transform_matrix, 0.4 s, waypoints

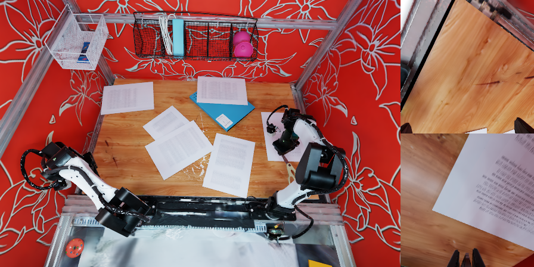R 260 -366 69, -12 -8 -99, 51 -86 1, 10. L 100 440 152, 14 10 -99, 83 53 17, 94. Camera -121 23 939, 47 0 -88, 3 -100 2
right matrix: 0.853 0.507 -0.120 0.260 0.500 -0.862 -0.083 -0.366 -0.146 0.011 -0.989 0.069; gripper: 0.010
left matrix: -0.543 0.828 0.137 0.100 0.840 0.534 0.100 0.440 0.009 0.169 -0.986 0.152; gripper: 0.094

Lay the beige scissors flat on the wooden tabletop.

right matrix: 0.677 0.709 -0.198 0.215 0.688 -0.705 -0.174 -0.389 -0.262 -0.018 -0.965 0.038; gripper: 0.000
left matrix: -0.652 0.757 -0.033 0.029 0.755 0.653 0.056 0.463 0.064 0.012 -0.998 0.131; gripper: 0.095
